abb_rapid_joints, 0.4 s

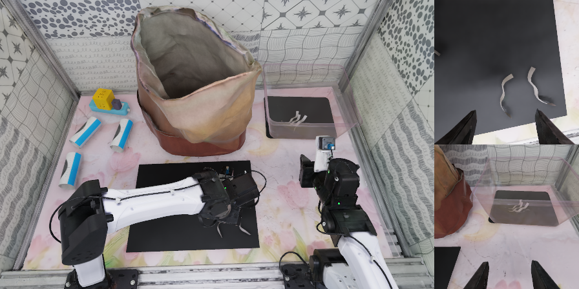R joints 0 38 23 -8 0 0, 288 -302 179, 91 1 -42, 1 -100 0, 43. L joints -70 108 83 -56 -12 -53, 172 -41 88, 21 -7 -97, -25 -97 1, 65. Camera -88 -40 850, 54 1 -84, -3 -100 -3
T_ROB_R: MoveAbsJ [-0.3,38.5,22.7,-8.1,-0.2,-0.1], vmax, fine, tool0;
T_ROB_R: g_MoveTo 43.2;
T_ROB_L: MoveAbsJ [-69.5,108.0,83.1,-56.3,-11.9,-53.0], vmax, fine, tool0;
T_ROB_L: g_MoveTo 65.5;

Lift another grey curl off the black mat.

T_ROB_R: g_MoveTo 43.9;
T_ROB_L: MoveAbsJ [-69.4,110.8,82.1,-56.3,-10.1,-54.2], vmax, fine, tool0;
T_ROB_L: g_MoveTo 65.6;
